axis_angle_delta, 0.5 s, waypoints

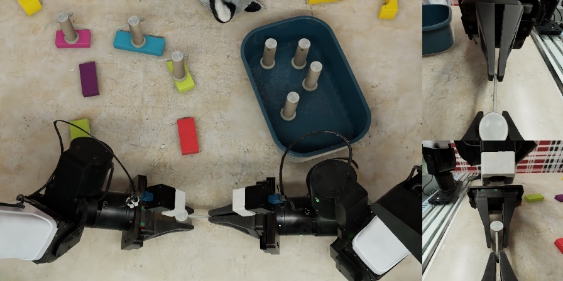R 180 -7 65, 4 98 -21, 100 -4 0, 3. L 183 44 36, -2 -90 -43, -100 2 0, 20. Camera -2 0 853, 36 0 -93, 0 -100 0

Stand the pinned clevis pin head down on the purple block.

right position: 0.2 2.7 -0.1; rotation: 0.84 0.23 -0.49 0.3; gripper: 0.0
left position: -0.1 0.0 0.0; rotation: -0.22 0.75 -0.63 0.2; gripper: 0.0
